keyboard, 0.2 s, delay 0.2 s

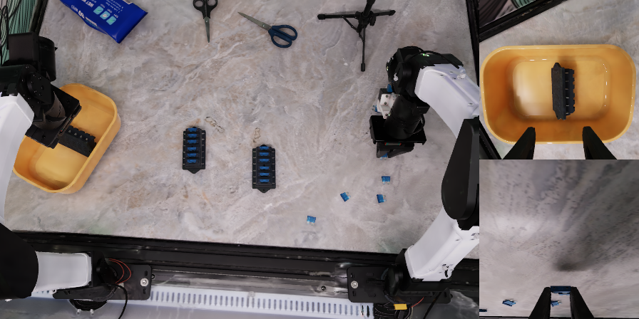R 295 814 276, -1 97 -26, 100 0 -3, 17. L -385 706 302, -30 94 16, 46 0 89, 45. Camera 845, -3 95 31, 100 3 0

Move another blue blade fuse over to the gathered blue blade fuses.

R> f3 w1 x14
